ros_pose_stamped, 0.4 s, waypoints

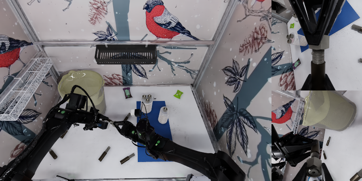R 258 61 253, 52 83 -20, 15 -32 -93, 26. L 290 126 241, 27 -68 -69, -76 29 -58, 21. Camera -83 -33 894, 67 0 -75, 0 -100 0
right_pose: {position: {x: 0.2577, y: 0.0614, z: 0.2533}, orientation: {x: -0.769, y: 0.098, z: -0.265, w: 0.574}}
right_gripper: {position: 0.0260}
left_pose: {position: {x: 0.2901, y: 0.1260, z: 0.2408}, orientation: {x: 0.449, y: -0.801, z: 0.393, w: 0.053}}
left_gripper: {position: 0.0214}

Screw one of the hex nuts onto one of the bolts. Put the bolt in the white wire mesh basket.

right_pose: {position: {x: 0.2590, y: 0.0605, z: 0.2599}, orientation: {x: -0.756, y: 0.143, z: -0.228, w: 0.597}}
right_gripper: {position: 0.0000}
left_pose: {position: {x: 0.2951, y: 0.1224, z: 0.2476}, orientation: {x: 0.437, y: -0.799, z: 0.411, w: 0.039}}
left_gripper: {position: 0.0000}
